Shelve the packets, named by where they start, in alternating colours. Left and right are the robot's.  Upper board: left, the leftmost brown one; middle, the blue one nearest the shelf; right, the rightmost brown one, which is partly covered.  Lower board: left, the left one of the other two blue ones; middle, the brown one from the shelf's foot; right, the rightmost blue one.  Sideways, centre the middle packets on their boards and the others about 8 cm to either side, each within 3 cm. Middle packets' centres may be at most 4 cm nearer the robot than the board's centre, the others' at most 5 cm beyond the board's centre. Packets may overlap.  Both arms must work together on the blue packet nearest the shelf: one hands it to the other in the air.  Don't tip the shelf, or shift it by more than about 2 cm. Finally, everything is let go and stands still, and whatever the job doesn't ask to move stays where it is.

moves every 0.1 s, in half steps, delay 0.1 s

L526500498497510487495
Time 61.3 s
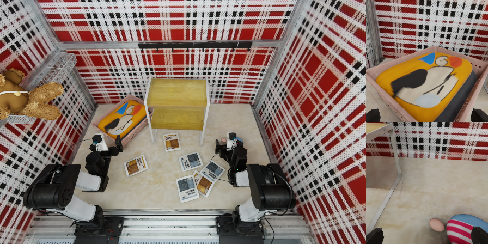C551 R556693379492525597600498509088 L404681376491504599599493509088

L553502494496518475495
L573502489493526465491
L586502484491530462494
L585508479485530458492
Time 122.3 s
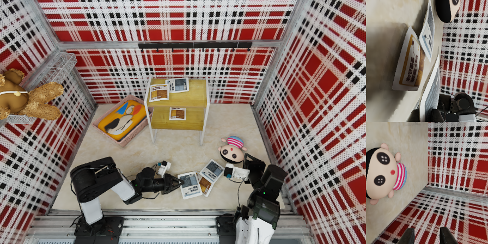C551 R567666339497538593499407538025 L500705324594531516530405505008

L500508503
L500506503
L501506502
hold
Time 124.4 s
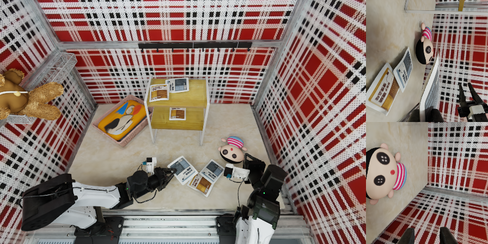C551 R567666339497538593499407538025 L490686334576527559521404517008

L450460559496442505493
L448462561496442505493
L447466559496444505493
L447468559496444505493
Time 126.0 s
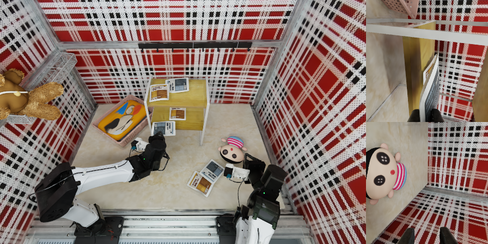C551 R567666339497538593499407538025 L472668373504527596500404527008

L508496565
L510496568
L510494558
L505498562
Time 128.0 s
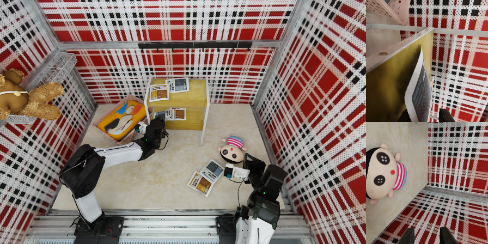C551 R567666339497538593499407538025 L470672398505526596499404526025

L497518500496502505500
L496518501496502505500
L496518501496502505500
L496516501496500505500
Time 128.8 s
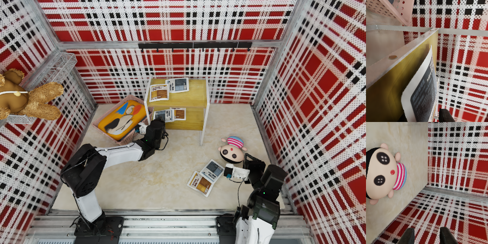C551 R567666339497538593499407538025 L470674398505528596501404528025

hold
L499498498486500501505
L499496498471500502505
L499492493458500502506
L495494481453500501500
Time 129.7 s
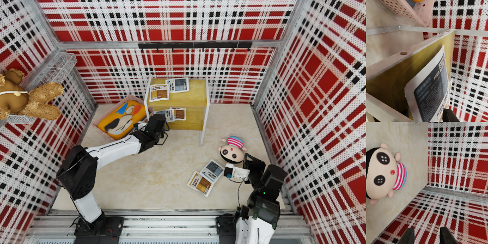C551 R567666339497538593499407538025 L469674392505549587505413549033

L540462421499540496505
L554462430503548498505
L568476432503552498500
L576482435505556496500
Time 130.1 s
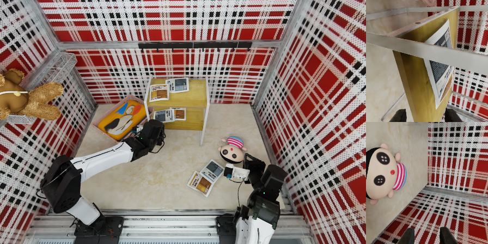C551 R567666339497538593499407538025 L473672382520550584513414549037

L580484440508556494500
L583484443511556491500
L584486445511556489505
L585484446511556489505
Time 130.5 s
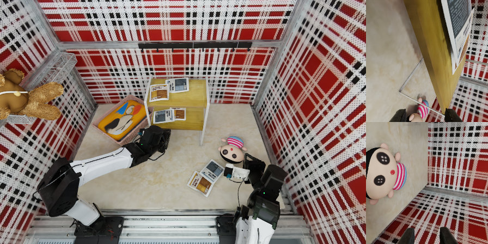C551 R567666339497538593499407538025 L483676374540552575526415545038

L585488449510558487500
L585498449510558487500
L583516450509558488500
L583528448508558491500
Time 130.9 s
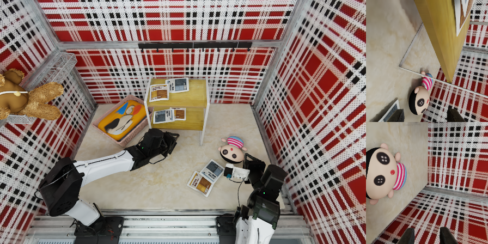C551 R567666339497538593499407538025 L493678368560548564533412535041

L581530447507560489505
L579524449509560488505
L575526449507560487500
L569528452507560487500
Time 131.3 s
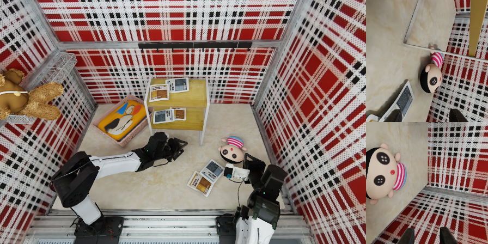C551 R567666339497538593499407538025 L503687362575548546540412526046

L563532451507560487500
L560530453509558485500
L547504466509544485500
L542496475511540484500
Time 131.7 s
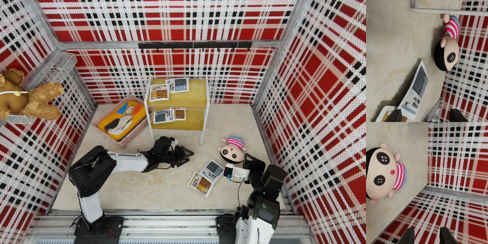C551 R567666339497538593499407538025 L511701354585548520546413517046

L538488481511538481500
L536496485509536483500
L526496488507528487500
L521494488506524488500
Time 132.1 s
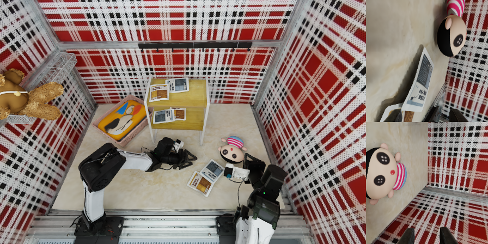C551 R567666339497538593499407538025 L514704351589545509544411509046

L519486492507522487500
L519488495509520488500
L516494495507518489500
L516494495505518491500
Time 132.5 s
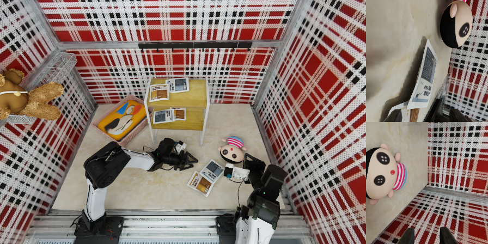C551 R567666339497538593499407538025 L516706349590543501543410505046

L515492496505518491500
L516492498505516491500
L513492497504514492500
L512490499502512493500
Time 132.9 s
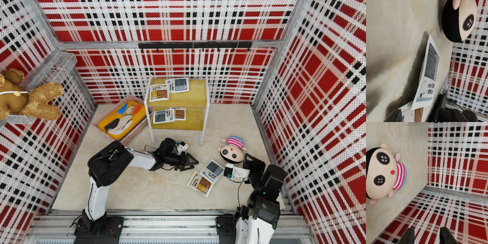C551 R567666339497538593499407538025 L517708348591542495542409501046

L510486500502508493500
L508484501502506493500
L508484501501504494500
L507484502501504494500
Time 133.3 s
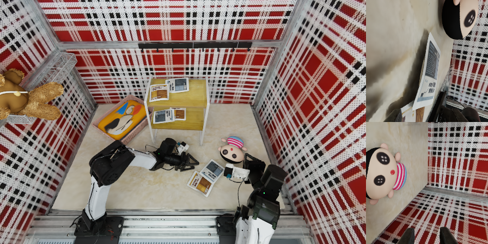C551 R567666339497538593499407538025 L517708348591541493542409500046

L507486502501502494500
L504490502
L503496500
hold
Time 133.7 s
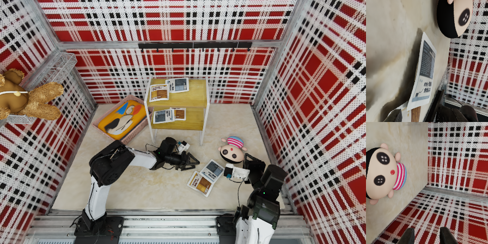C551 R567666339497538593499407538025 L518707348591540492540408499046

hold
hold
hold
L514520502
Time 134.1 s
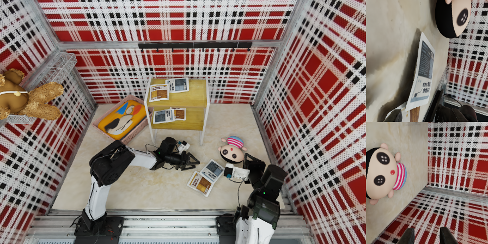C551 R567666339497538593499407538025 L518707348592539492539408499046

L528538503
L532546503
L532540498
L531524494
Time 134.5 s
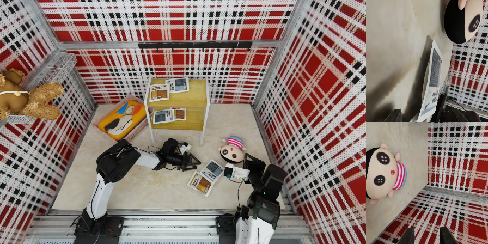C551 R567666339497538593499407538025 L520713350592539492539408500046

L534516494
L532518493
L534520491
L537518489498498501500
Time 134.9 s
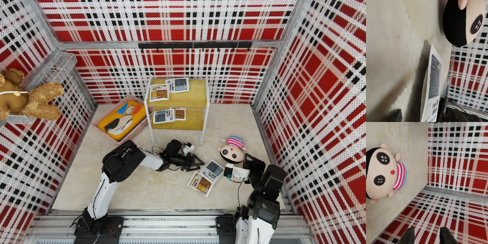C551 R567666339497538593499407538025 L526714350593537492537407498046

L541518488496498498500
L544514488495498494500
L546512487494498492500
L533512487495498496473
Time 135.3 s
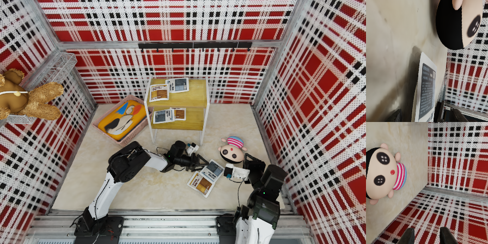C551 R567666339497538593499407538025 L532713350594532492532405498046

L519512488496498501473
L505512491497498502467
L501512494497498502480
L499510493500498503493
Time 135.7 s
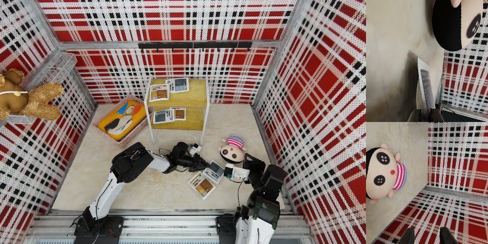C551 R567666339497538593499407538025 L535713349595530492530405499007

L499506493500498503495
L497496492
L497484492
L494464492
L491446492
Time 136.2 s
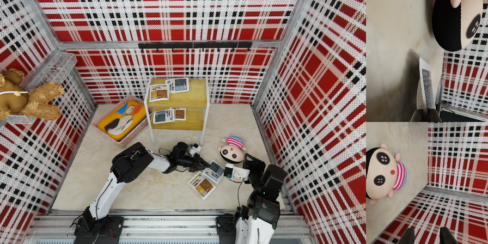C551 R567666339497538593499407538025 L535713349595530492530405499004

L492446493
L495452496
L496470495
L495482494
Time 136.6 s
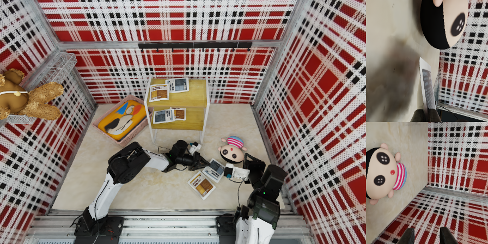C551 R567666339497538593499407538025 L535709349595530492530405499004

L495484494
L495482494
L498480497
L499482498
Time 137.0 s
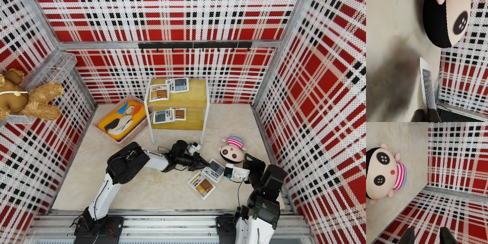C551 R567666339497538593499407538025 L534708348595531491531405500003

L500490500
hold
L500506497
L500506497
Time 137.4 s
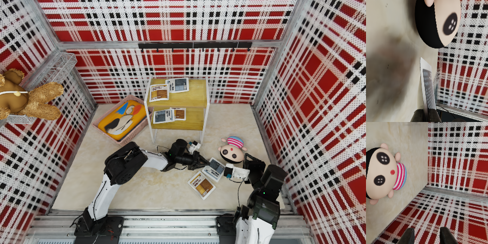C551 R567666339497538593499407538025 L534706349595531493531405500003

L500504497
L502504496
L500502497
L502502499
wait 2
L490478500500484500498
L478454502500468500498
L464430503500456497498
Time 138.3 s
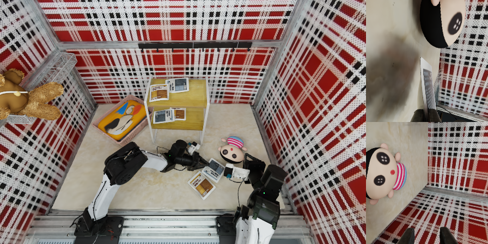C551 R567666339497538593499407538025 L531708347594535496535406503003

L462402517505448491498
L455400527506442488498
L448412531504438489498
L441428528501438492498
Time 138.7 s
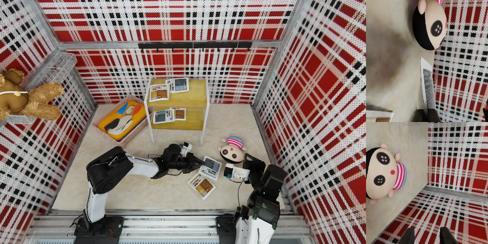C551 R567666339497538593499407538025 L524695346592533519532406508003

L438434528501438492498
L434436529501438492498
L431438531502436493498
L427442529501436494498
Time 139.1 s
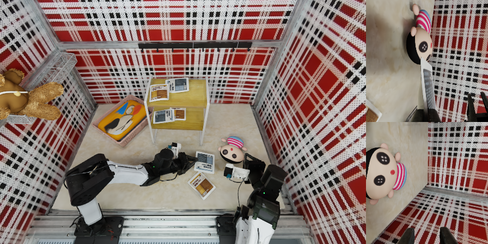C551 R567666339497538593499407538025 L516686346586531541528405513003

L422450530498436497498
L416460532496436498498
L413466535496436501498
L413470538494436502498
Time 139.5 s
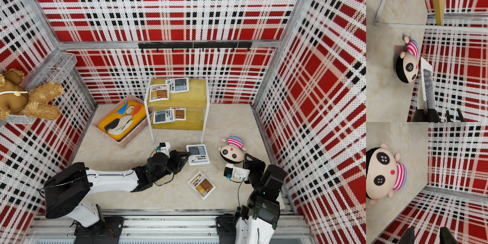C551 R567666339497538593499407538025 L506676348573527563520404517003

L414472539494436502498
L424474552494436502498
L435468563496436501498
L458472553497452500498
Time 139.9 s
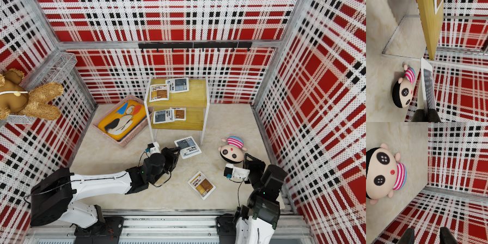C551 R567666339497538593499407538025 L495670353552528581515404523003

L471486535500468500498
L480510520497480502498
L487516513495488504498
L491514512495490504498
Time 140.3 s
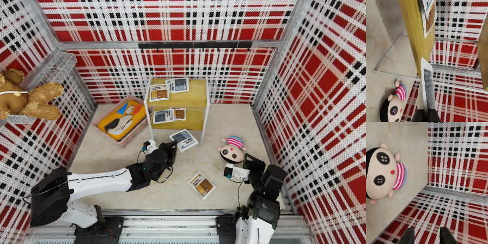C551 R567666339497538593499407538025 L491666357540526588511404524003

L494512512497492502498
L497508510
L501502507
L501496504
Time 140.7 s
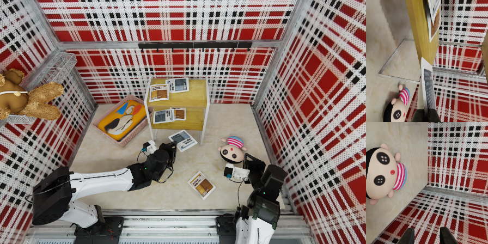C551 R567666339497538593499407538025 L491668358537528588512404526003

L501494502
hold
hold
hold
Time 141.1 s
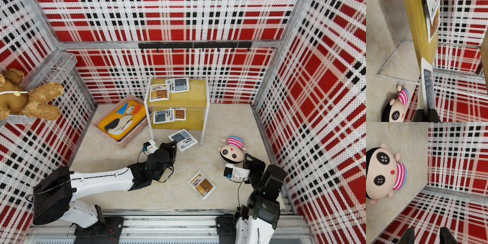C551 R567666339497538593499407538025 L491667358537528589511404526003

L503502530
L508502559
L509502567
L514498570
L520492571503510498498
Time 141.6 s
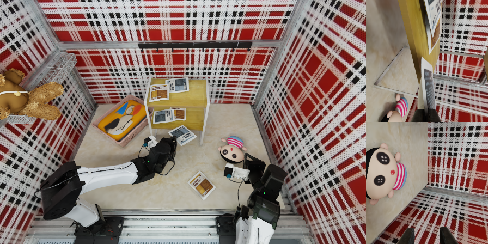C551 R567666339497538593499407538025 L490669367534530589511405528003

L520488555503510498498
L518490559504510499498
L521492562504510499498
L519494554504510499498
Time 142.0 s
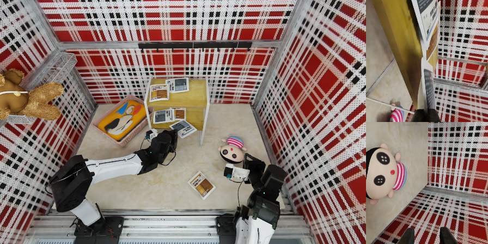C551 R567666339497538593499407538025 L492669377534530589510405528003

L515496562504508499498
L518494565504508499498
L517490555504508499498
L517496555503508500498
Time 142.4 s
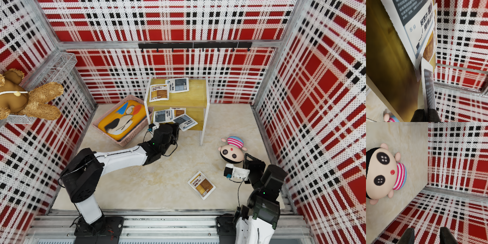C551 R567666339497538593499407538025 L493669390534529589509404528003

L520502548503508500498
L520504542501508502498
L522512531501508504498
L524516522501508504498
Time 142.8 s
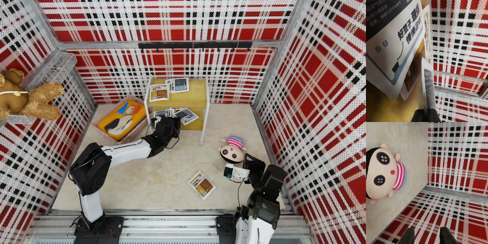C551 R567666339497538593499407538025 L495669397535528589509404527003

L523510513502508503498
L521514511500506503498
L523512510501506502498
L524508512
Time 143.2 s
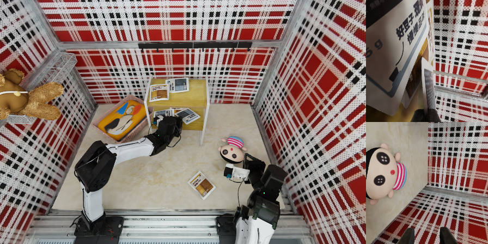C551 R567666339497538593499407538025 L497671399536529589510404527003

L521510507
L514512502501504502514
L513514500501504502511
L510512500501504502508
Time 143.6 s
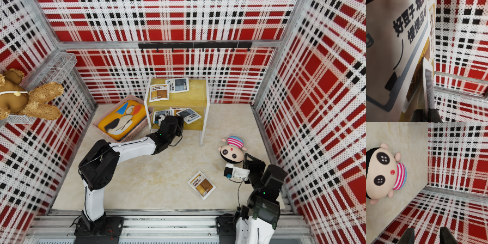C551 R567666339497538593499407538025 L499672400536529589510404528010

L508514501503504500512
L507514499503504500512
L507512499504504499507
L506512498
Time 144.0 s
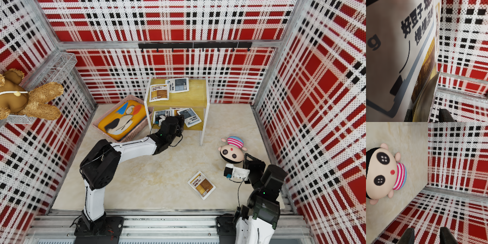C551 R567666339497538593499407538025 L499674401536529589510404528025

L506512498
L505512496
L505514496
L503516498
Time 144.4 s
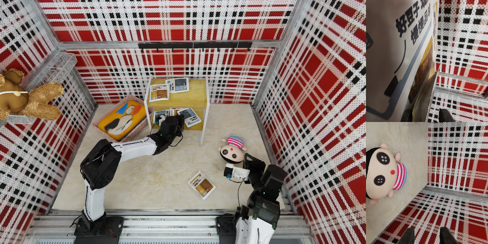C551 R567666339497538593499407538025 L499673401536528589509404527025

L502516496
L502514496
L502510496
L503510498
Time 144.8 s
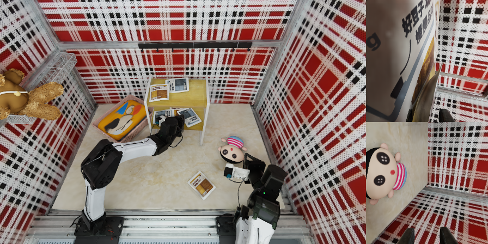C551 R567666339497538593499407538025 L499674401537527589509404525025

L502510499
L500510497
L500508497
L499508498
L499508498
L499508498
L499508498
L499508498
L499508498
L499506498483500508505
L499502498471500512505
L497504490459500519507
